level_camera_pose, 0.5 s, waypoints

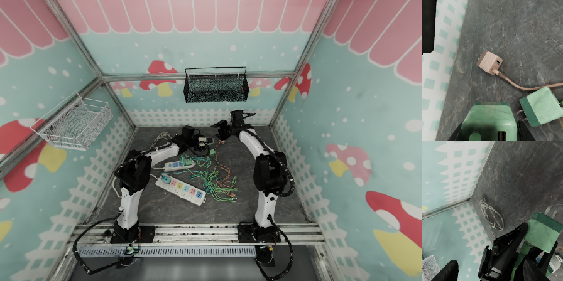R 20 595 567, -70 54 46, 34 83 -44, 58. L -32 690 554, 68 54 49, 11 59 -80, 41. Camera 795, 0 77 63, 100 0 0
R505649392430554546534583456058 L492672388568554549511559420041

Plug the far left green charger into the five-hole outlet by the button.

R505663389452580536580557480058 L453666389533574558565527429000
